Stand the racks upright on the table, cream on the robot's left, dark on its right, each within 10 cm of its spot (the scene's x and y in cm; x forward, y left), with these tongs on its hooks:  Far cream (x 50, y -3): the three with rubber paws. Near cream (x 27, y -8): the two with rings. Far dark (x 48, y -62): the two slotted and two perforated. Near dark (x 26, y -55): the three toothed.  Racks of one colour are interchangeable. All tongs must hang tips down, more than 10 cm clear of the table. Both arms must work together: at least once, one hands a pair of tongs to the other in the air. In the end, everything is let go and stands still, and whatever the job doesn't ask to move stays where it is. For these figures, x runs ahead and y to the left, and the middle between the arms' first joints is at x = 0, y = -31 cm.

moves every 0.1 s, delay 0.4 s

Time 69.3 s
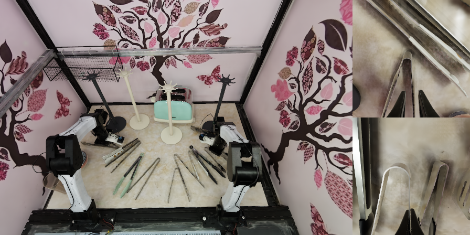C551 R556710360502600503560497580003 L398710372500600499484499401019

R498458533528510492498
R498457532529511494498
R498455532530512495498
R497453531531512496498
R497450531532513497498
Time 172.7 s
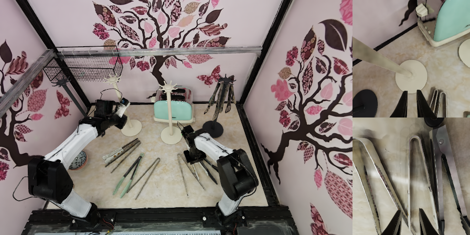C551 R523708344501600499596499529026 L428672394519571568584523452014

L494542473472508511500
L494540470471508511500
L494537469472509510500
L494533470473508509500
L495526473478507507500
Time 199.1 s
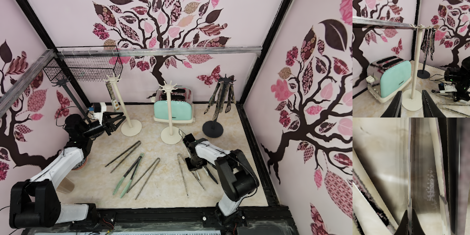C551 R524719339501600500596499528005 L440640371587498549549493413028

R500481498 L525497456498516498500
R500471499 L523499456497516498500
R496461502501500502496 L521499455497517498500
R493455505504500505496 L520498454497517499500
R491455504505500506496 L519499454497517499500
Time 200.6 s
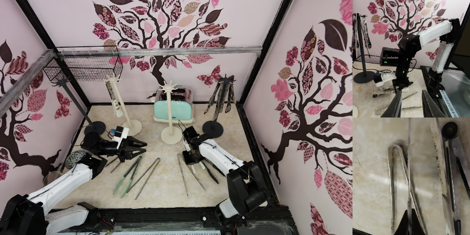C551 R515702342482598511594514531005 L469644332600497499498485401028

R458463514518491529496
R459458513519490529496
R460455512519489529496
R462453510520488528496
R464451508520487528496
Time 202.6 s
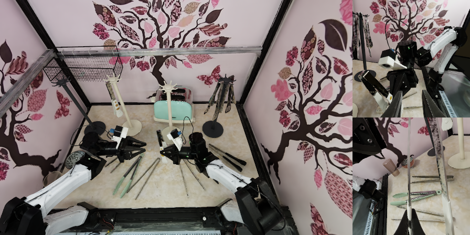C551 R480669340403520515522544587005 L468644332600497500500483401028

R495471488514494509496
R494474489513495508496
R494476490512496508496
R495478492511496507496
R495480493511497506496
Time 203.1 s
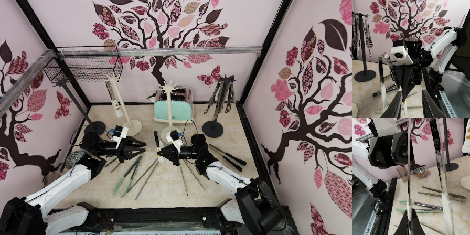C551 R478661335400507506508532595005 L468644332600497500500483401028

R495481494510497506496
R496482496509498505496
R498483498508499505496
R500483499508499505496
R500483500508500505496
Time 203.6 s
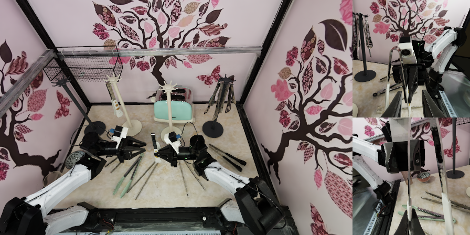C551 R475657332400502501501525597005 L468644332600497500500483401028

R500484499507500504496
R500484499507500504496
R500485499506500504496
R500486499506500503496
R500488500505500503496
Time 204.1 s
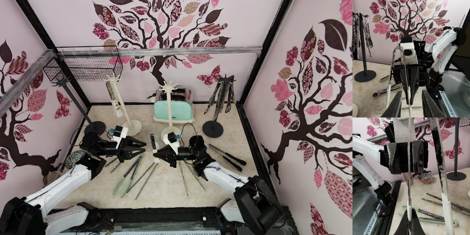C551 R474657331400501500500523597005 L468644332600497500500483401028

R500491500503500502496
R500494500
R501497500
R500499500
hold
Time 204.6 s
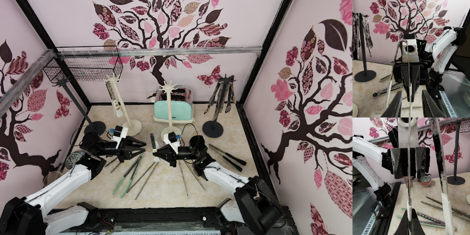C551 R474654331400498499499519598005 L468644332600497500500483401028

hold
R500502500
R500502500
R500502500
R500502500
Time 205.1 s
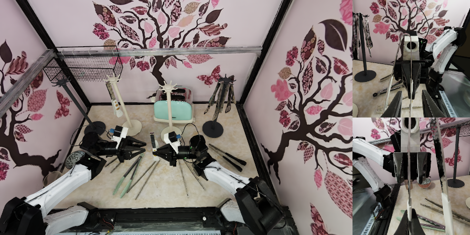C551 R474653331400497499499517599005 L468644332600497500500483401028

R500502500
R500502500
R500502500
hold
R500502500
hold
L507499501498500500500
L514498502
L520498502
L523503503496499500500
L520508506495498501500
L514509507495497502500
L512507507496497501500
L511506506497498501500
L513508505497499502500
L513507505497499502500
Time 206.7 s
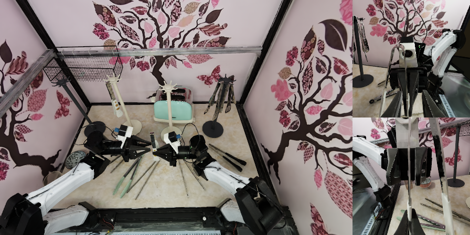C551 R474653331400497499499517599005 L474641331600495499498484401028

L513507504498499501500
L512508504
L509509505498498502500
L506507504
L504505504
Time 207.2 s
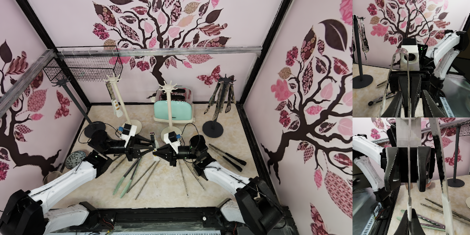C551 R474653331400497499499517599005 L477641332600495500499483402028

L504506503
L504507502
L504507502
L504507501499500501472
L502506502499500501472
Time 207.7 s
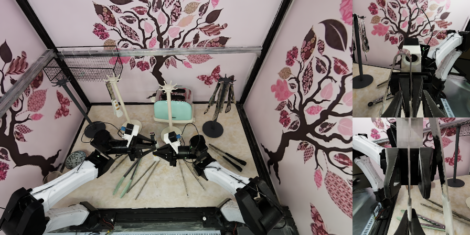C551 R474653331400497499499517599005 L479641333600496501500482402028

L501504501499500501488
L501503500
L501503500
L501503500
L501503500
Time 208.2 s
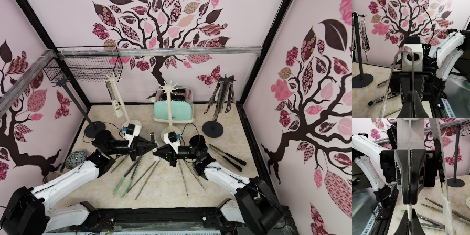C551 R474653331400497499499517598005 L480642333600496501501481402002

L501502500
L501502500
L501502500
L500502500
L500502500
L500502500
L500502500
L500502500
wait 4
R500500500500500500516
R500500500500500500516
R500499500501500500513
L498493499503500497498
L498489498504500497498
L498489498505500497498
L498491498503500497498
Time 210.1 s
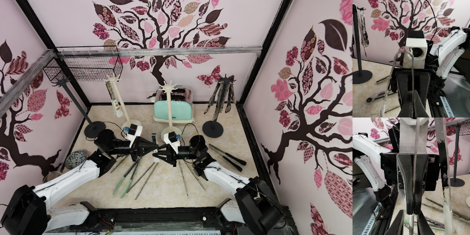C551 R474653331400497499499518598020 L481645333600499501501478403003

L498492498503500497498
R515499501 L498493498
R529499501 L499497498
R540501505499502499500 L488500502499498500498
R543503507498503499500 L477502506498496501498
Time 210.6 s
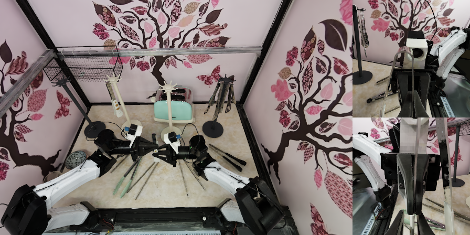C551 R474653331400497499499517599020 L481644333600498501500479402003

R532510516495507496500 L480499522497489500498
R523517525492512495500 L490496534496484500498
R512516522492511495500 L500499531494486501498
R512519528492514494500 L502496540494482501498
R513521535492518492500 L502495547494478501498
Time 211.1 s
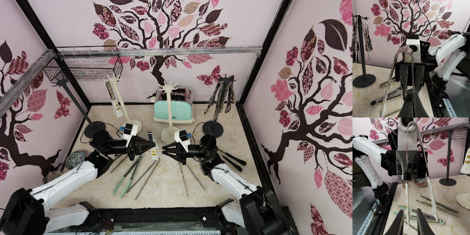C551 R486652334400497504503515599020 L477641334600495504503483402003

R512517532494517493500 L502498541495481501498
R514520535494518491500 L500499545494478501498
R517524537493519489500 L499499548494476501498
R515519532495516490500 L499499540495481501498
R518523531494517488500 L497498543496479501498
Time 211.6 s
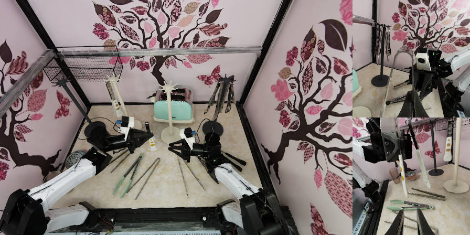C551 R491658341402505517518523596020 L475638345597494523521481404003

R520527531494518486500 L495498546495476502498
R526531534493520483500 L493496551495473502498
R529534535493520481500 L490495553496471502498
R533534532493519479500 L487498552496470503498
R535534528493518478500 L485500551495469503498
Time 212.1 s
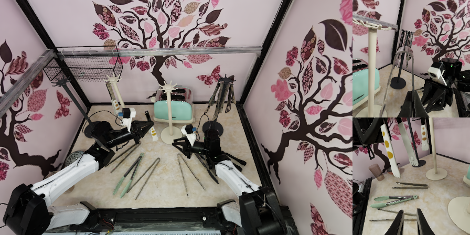C551 R496666351408518534538526589020 L475635358589494545543477413003

R537534524492517477500 L483501549496469504498
R538534520492516476500 L481501547496469504498
R540534517492514475500 L479501544496468505498
R541533514491513475500 L478502542496468505498
R543531511491511474500 L477502538496469506498
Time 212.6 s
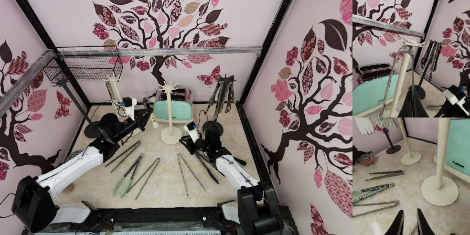C551 R506677362424541550561522576020 L472631374570496571568474432003

R544529508490510474500 L475503536496469506498
R545527504490509473500 L474505533496469506498
R545526501489508473500 L474505530496469506498
R545525498488506473500 L474506526496469506498
R546523497488505473500 L473506524496469507498
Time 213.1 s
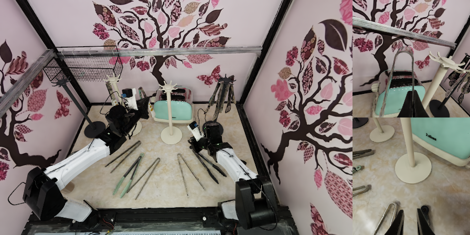C551 R518688367447565555576508564020 L466627388541498591588474460003

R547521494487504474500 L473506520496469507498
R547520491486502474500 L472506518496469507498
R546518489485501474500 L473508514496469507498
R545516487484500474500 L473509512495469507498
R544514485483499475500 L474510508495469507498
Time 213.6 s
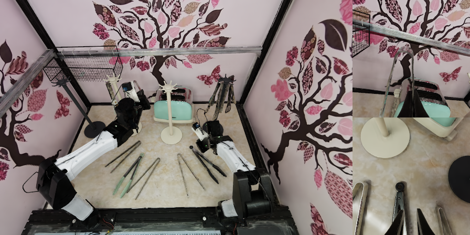C551 R532696368474584548580491559020 L458625398507499600597475493003

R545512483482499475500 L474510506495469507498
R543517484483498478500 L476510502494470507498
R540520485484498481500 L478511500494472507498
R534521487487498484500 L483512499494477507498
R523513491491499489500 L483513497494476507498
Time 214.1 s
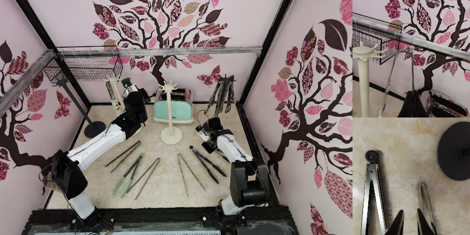C551 R546702365499594534575478562020 L450623402472499596593476527003

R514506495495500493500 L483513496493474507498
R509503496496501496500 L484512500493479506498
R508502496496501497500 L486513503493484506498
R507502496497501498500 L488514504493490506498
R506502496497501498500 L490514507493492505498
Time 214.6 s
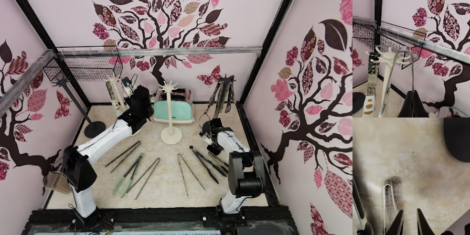C551 R557708362516596521569474568020 L442622402444498583581477554003

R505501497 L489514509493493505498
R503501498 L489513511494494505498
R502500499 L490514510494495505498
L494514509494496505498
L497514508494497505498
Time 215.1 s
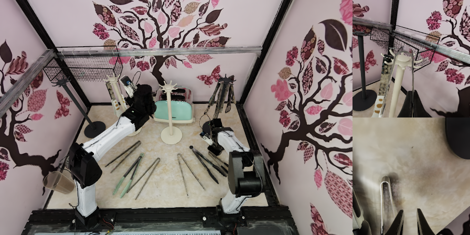C551 R558708362519596519568474568020 L439622402433499574572478566003

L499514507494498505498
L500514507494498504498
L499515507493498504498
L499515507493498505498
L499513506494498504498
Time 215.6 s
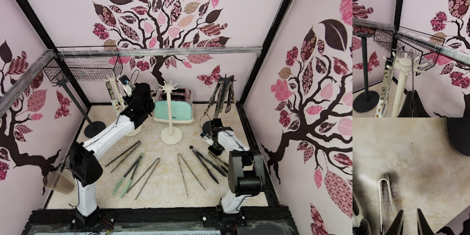C551 R559709361520597517568474568020 L436622403430498571570479568003

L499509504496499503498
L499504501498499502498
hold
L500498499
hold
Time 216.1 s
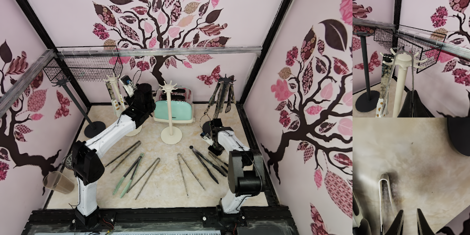C551 R559709361520597517568474568020 L436625404429499570570483570003

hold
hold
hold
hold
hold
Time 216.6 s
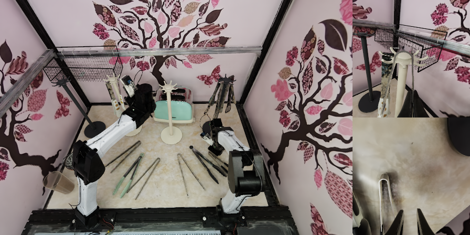C551 R559709361520597517568474568020 L436626404428499570569486571003

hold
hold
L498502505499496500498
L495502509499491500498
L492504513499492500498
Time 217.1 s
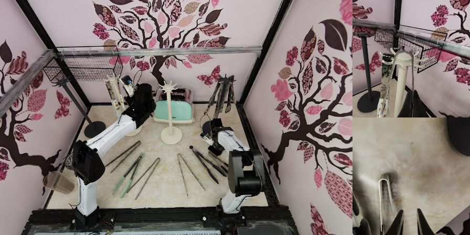C551 R559709361520597517568474568020 L436625404428499570569485571003

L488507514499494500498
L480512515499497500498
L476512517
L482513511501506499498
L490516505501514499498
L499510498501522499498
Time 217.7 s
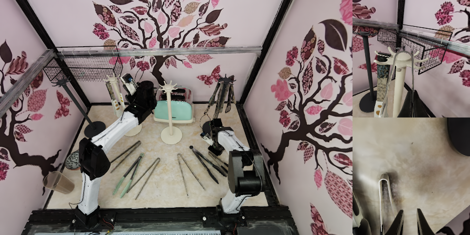C551 R559709361520597517568474568020 L434627408424499565564486576003

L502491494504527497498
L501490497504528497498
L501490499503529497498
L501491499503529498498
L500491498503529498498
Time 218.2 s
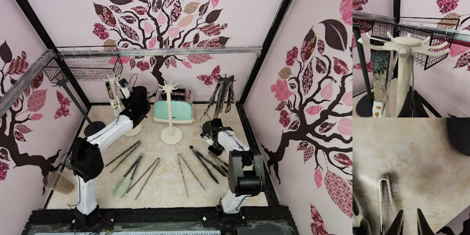C551 R559709361520597517568474568020 L428635410430501572571489569003

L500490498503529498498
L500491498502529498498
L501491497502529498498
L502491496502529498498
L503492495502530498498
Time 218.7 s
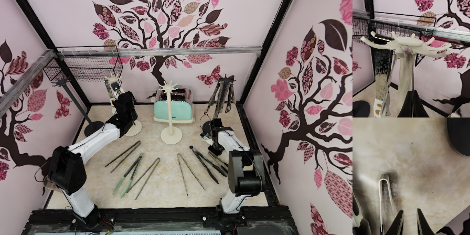C551 R559709361520597517568474568020 L427635408458501591590487542003

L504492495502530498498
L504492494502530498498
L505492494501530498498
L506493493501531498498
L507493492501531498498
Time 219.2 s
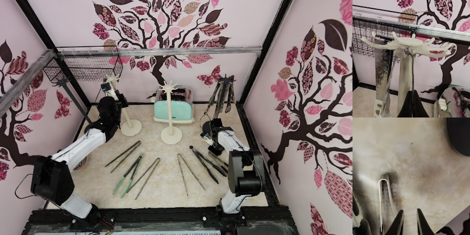C551 R559709361520597517568474568020 L424634408489502599598486511003

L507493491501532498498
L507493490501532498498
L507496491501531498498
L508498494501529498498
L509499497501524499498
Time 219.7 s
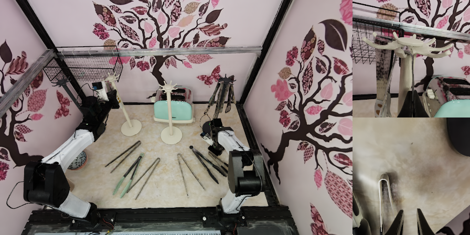C551 R559709361520597517568474568020 L422634408518502598597485482003

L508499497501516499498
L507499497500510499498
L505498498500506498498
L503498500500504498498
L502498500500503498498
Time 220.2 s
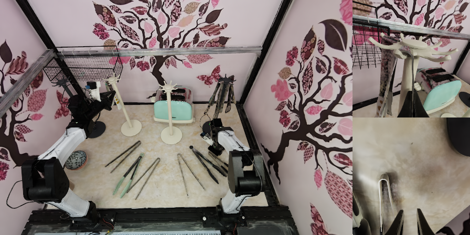C551 R559709361520597517568474568020 L421634407551501586585484450003

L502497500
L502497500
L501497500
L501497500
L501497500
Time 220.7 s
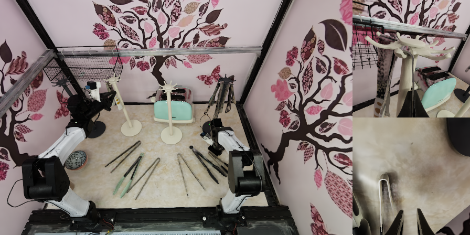C551 R559709361520597517568474568020 L422634406555500584583484446003

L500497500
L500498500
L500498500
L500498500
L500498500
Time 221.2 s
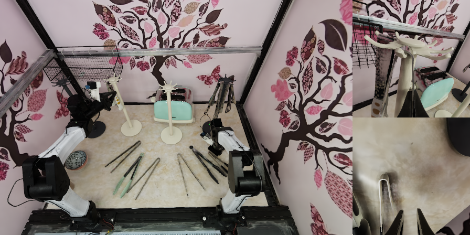C551 R559709361520597517568474568020 L422634406556500583581483445003

L500498500
L500498500
L500498500
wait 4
R498500491497503504495 L500499500500500501518
R497500482494506508495 L500499500500500501518
R496499474490509512500 L500499500500500500514
R494498468488511514500 L500503500
R491495466488512515500 L493504487
R489493465488512515500 L485504475
R490494473491509511500 L472502468500495501526
R492495481493506507500 L465492465502492502526
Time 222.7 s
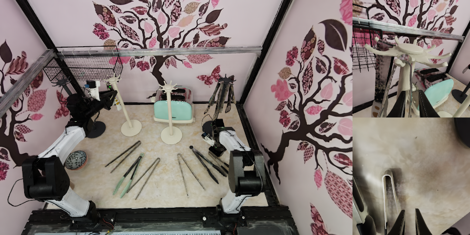C551 R559709358514598512573481566015 L422633406556499583581483444019

R494497488495503504500 L476489474503494502514
R496497491497502503500 L473492484503489503500
R497497493498502502500 L468500493501484504500
R497498493498502502500 L456506497500478504500
R498498494498502502500 L448504497500474505500
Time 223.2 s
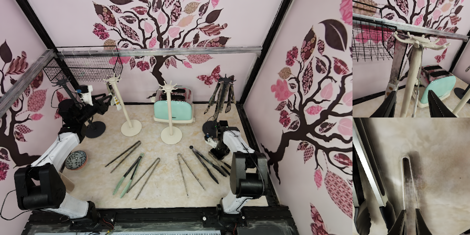C551 R557708350503600502581497559015 L414633399551500586585483450045

R499498496 L446502495500472505500
R499499498 L446501493500472506500
L461502493500479504500
L460503491499479504500
L457505489498478504500
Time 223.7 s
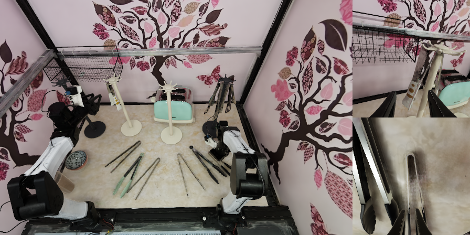C551 R556708349501600500582500558015 L400631397532499595594488468045

L465504490498482504500
L465503488499481504500
L468504487498482504500
L466504486498482504500
L474503488499486503500
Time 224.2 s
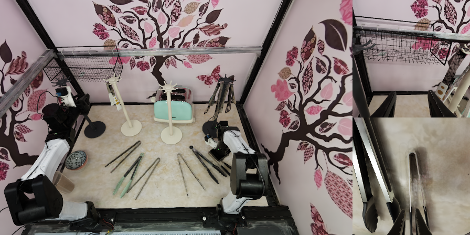C551 R556708348500600499582501557015 L385630397506500600600493494045

L477503491499488503500
L481504494499490502500
L481504495499491502500
L482504496498492502500
L483503497499492502500
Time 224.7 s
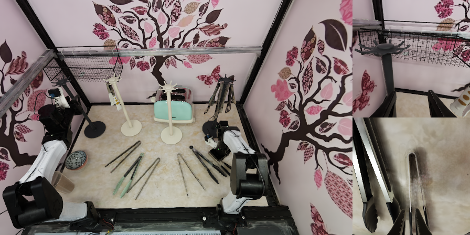C551 R556708348500600499582501557015 L375630394487500599599496513045

L484504499498493502500
L485503500499493501500
L485502501499494501500
L487501500499495501500
L490499500500496501500
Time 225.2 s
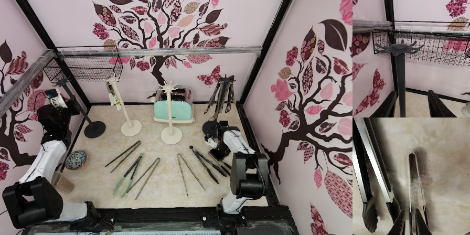C551 R556708348500600499582501557015 L370630394478501598598498522045

L493499499500497501500
L495500499
L495500499
L496500500
L496500500
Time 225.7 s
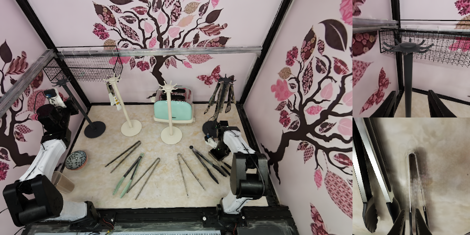C551 R556708348500600499582500557015 L367631394474501596596499526045

L497500500
L498499500
hold
hold
hold
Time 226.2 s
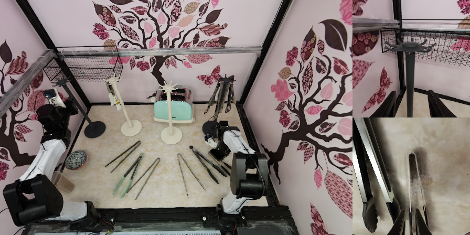C551 R556708348500600499582500557015 L366631394472502596596499528045

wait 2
R501508500500497500500
R502517500500495499500
R502527499500495500500
R501535495498497500500
R501535495497498500500
R501531496497499500500
R501524497
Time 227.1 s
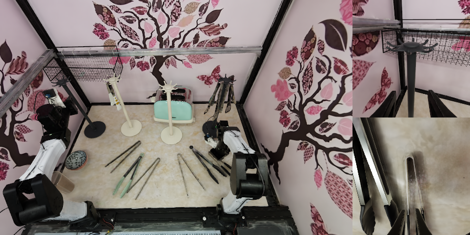C551 R556708350500600502581499559015 L365631394472502596596500528045

R501520496
R501516494
R501513493497499500500
R501511492496499500500
R501511491496499500500
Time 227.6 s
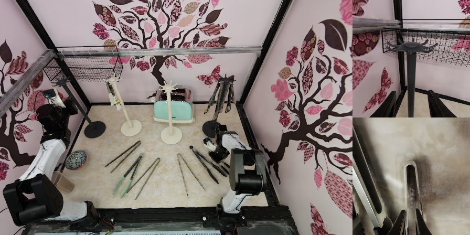C551 R556717350500600502580499560015 L365631394472502596596500528045

R501511490495499500500
R501511490495499500500
R501509491496500500485
R501506494497500500485
R502504496
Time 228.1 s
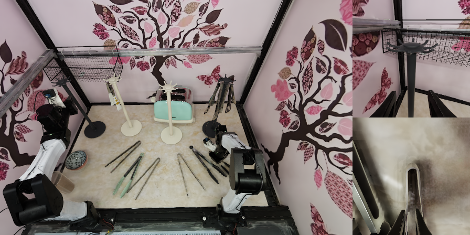C551 R556718351500600503580498560015 L365631394472501596596500528045

R502504496
R502504496
R501504496
R501504496
R501504496
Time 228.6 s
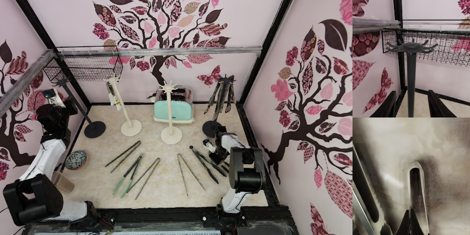C551 R556719350500600501579499561003 L365631394472501596596500528045

R501487496
R501470496
R495454501500499500498
R489442510505498500498
R478446517510496501498
R468458518510495503498
R462468518510494504498
R471476515508497504498
R470475517510498505498
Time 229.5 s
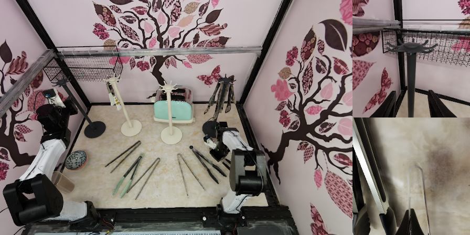C551 R556709352500600502579499562003 L365631394472501596596500528045

R467472520512498506498
R459468525514496507498
R466470523513497507498
R465469523514498508498
R463469522514498508498
